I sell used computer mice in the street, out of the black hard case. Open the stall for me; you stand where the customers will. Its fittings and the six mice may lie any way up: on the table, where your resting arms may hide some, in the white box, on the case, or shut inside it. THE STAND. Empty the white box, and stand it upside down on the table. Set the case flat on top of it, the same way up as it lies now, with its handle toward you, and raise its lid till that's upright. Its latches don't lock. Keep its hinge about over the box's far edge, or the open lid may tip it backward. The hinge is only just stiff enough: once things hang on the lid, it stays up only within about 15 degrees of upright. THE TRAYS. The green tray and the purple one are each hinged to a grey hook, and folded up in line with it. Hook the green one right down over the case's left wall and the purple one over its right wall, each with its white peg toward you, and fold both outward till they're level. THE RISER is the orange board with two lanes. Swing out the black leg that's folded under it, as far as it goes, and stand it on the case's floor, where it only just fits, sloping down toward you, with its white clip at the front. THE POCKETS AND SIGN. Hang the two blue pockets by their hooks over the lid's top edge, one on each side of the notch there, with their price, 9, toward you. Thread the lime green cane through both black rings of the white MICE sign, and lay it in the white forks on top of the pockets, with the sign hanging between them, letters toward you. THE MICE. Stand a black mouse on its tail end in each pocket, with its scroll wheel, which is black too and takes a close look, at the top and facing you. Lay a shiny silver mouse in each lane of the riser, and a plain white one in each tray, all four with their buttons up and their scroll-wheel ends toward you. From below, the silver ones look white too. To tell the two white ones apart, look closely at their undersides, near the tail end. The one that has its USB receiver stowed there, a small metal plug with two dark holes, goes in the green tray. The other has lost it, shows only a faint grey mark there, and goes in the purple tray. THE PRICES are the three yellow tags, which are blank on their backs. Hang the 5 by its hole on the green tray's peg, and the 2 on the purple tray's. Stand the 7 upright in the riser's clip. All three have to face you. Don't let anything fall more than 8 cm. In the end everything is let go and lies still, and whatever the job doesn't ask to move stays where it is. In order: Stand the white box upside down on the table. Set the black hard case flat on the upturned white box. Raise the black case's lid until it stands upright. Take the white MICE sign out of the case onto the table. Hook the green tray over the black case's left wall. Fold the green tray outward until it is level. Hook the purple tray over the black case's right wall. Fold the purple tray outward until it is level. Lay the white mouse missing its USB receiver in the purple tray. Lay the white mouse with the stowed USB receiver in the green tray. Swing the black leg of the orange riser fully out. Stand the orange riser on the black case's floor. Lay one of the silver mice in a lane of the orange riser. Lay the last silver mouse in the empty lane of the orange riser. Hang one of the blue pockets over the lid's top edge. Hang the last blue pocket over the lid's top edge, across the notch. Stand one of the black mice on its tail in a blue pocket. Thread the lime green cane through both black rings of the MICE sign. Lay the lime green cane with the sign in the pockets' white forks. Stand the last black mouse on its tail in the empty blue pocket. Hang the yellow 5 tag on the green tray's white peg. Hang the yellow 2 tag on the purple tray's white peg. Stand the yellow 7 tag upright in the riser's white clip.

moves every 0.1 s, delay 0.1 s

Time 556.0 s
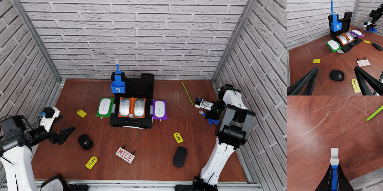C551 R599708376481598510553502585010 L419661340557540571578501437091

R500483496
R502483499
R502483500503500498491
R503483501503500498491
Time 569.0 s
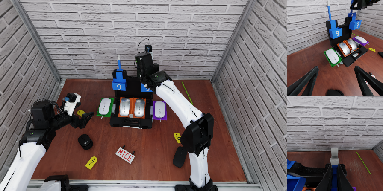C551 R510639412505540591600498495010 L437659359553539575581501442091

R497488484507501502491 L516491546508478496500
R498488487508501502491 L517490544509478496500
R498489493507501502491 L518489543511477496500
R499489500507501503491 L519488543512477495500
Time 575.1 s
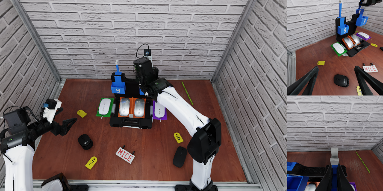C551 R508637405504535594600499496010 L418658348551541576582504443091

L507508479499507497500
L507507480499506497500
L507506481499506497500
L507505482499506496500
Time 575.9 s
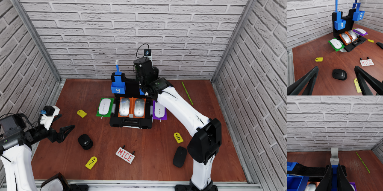C551 R509636405504534594600499496010 L417662342553543573580503440091

L508497492501504496500
L508496493501503496500
L507497494501502496500
L505497496501502497500
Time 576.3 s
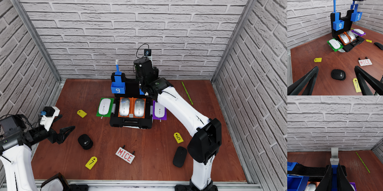C551 R509636405504534594600499496010 L418662341556542572579502438091

L503499497
L501501498
hold
hold
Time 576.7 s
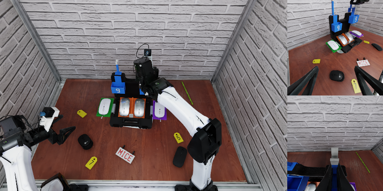C551 R509636405504534594600499496010 L419661340558540571578501437091

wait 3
R501500505
R501500510501501500491
R500500514
R500499517
R499501520
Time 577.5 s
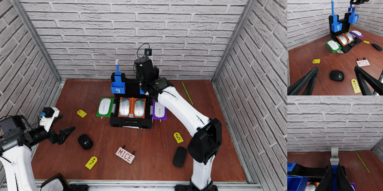C551 R509635405505534594600500495010 L419661340558540571578501437091

R497507520
R496511517
R495511513
R495509510
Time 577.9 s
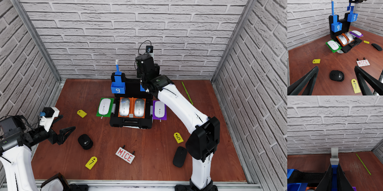C551 R510634409505533594600501494010 L419661340558540571578501437091

R495506509
R495509508
R496513507
R498514504
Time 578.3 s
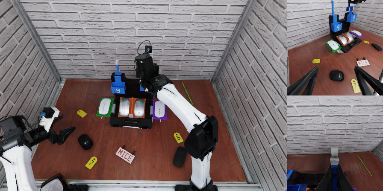C551 R509635410505533594600501495010 L419661340558540571578500437091

R499514503
R499516502
R499515502
R500509501
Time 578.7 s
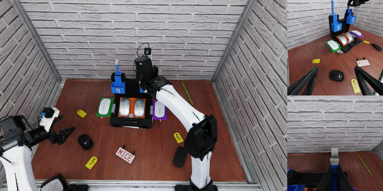C551 R509639410505535594600499495010 L419661340558540571578500437091

R500507501503500501491
R500506500503500501491
R500504499503500501491
R501496498504500501491
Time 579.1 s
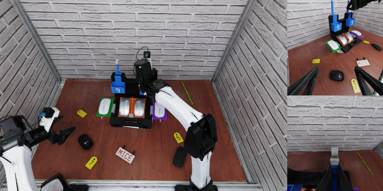C551 R508644411505535594600499495010 L419661340558540571578500437091

R501496497
R502496496
R502496496
R502496496
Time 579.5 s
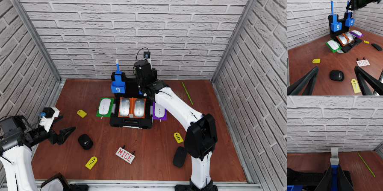C551 R508644411505533594600499495010 L419661340558540571578500437091

R502496496
R502496497
R502496497
R502496498
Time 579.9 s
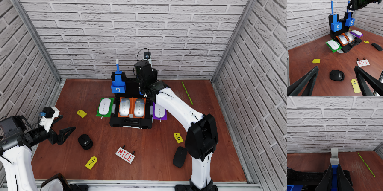C551 R509644411505532595600500495010 L419661340557540571578501437091

R502496498
R502497499
R501498499
hold
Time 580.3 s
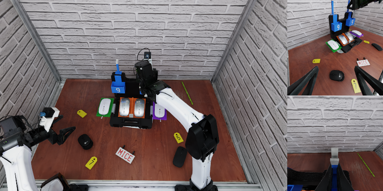C551 R509643411505532595600500495010 L419661340557540571578501437091

hold
hold
R501504499501501500491
R502507498503501500491
R501507498 L500506502494495500484
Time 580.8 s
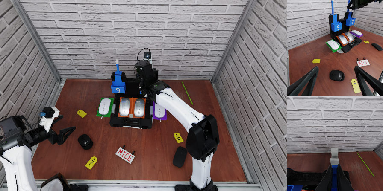C551 R509643410505531595600500495010 L419661340557540571578501437091

R500505500 L499512503488491500484
R498503502501500500519 L499516504484486499490
R498503502500500500519 L498517504482484499500
R498500494500500500516 L496518505480482498500
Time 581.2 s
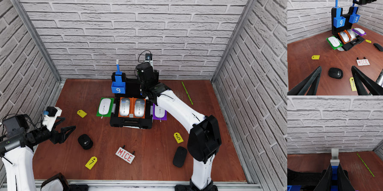C551 R510644410506530595600500494019 L419665341553548570582495443076

R497497485 L494519506480481498500
R501496471500497500500 L493518506481481498500
R503494462500495500500 L492517505482482499500
R505495464500495500500 L493514505485484499500
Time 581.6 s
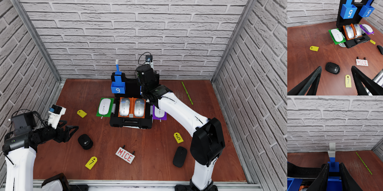C551 R511643404505530595600499495027 L419671342544561567589484457076

R512498470500492501500 L494512505487485499500
R517506474498488500500 L495509505488486500500
R522514475497484500500 L495508505488486500500
R513509486498487500500 L495503505492489500500
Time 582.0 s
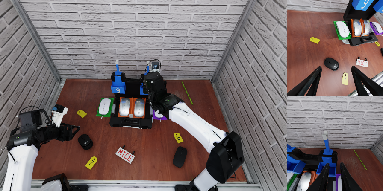C551 R518642391499531595600498502027 L419677342537570561593477471076

R511507486499485501500 L495501505493489500500
R510508483499483501500 L495500505492489500500
R516515476497481500500 L497502505490489500500
R511508484498485500500 L497500505493491500500
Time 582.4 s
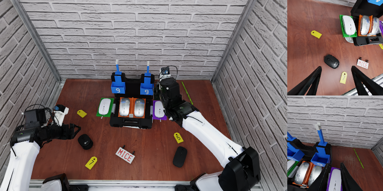C551 R527645385489533594599499513027 L418680343532577556595474482076

R507507483499484500540 L497501503493490500500
R508513480497482500540 L497501503492489500500
R515521473495480499540 L498504504489489500500
R510514481496485500526 L498500504492491500500
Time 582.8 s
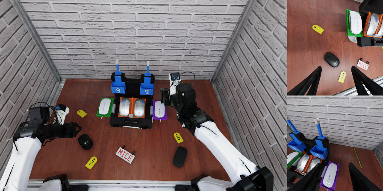C551 R535645378479533592597499523071 L418683343528582551596472492076

R506513478496483500517 L498501503492490501500
R505519476495482499500 L498501503492489501500
R514525470493481499500 L498503504490489500500
R508520477494484499500 L497501503492490500500
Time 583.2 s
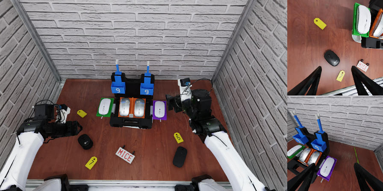C551 R543647371470533589595498532091 L418686343524586544596472502076

R503518475495483500500 L497501503492490500500
R504522473494482500500 L499501502491490500500
R512526467493482500500 L499503503489489500500
R506520474494485501500 L499502502492491501500
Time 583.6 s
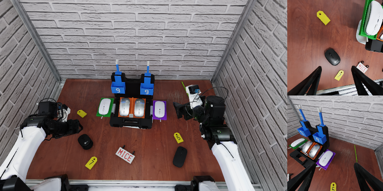C551 R551650363463535586591497540091 L417689344522590537595472513076

R501520472494483502500 L498502502492491501500
R501523469494482502500 L499503502491490501500
R510526463494483502500 L499505503489489500500
R502521470494485503500 L499502502491491501500
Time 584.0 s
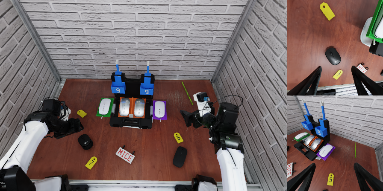C551 R558653356458538583588496547091 L417692345519593530593473523076

R497520468495484504500 L498502501491491501500
R497521465495484505500 L499502501491490501500
R504523461495487505500 L499505501489490501500
R498519468496487506500 L500503500491491501500
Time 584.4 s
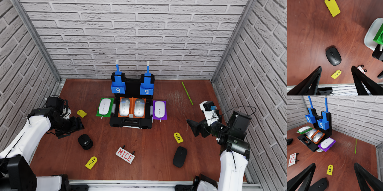C551 R564658347454541579585495552091 L417694346518596523591475533076

R489511479497487507500 L499505500488489501500
R485503488499489508500 L499508501485487501500
R487499494499492508500 L499512502482485500500
R490496497499494508500 L499514500480484500500
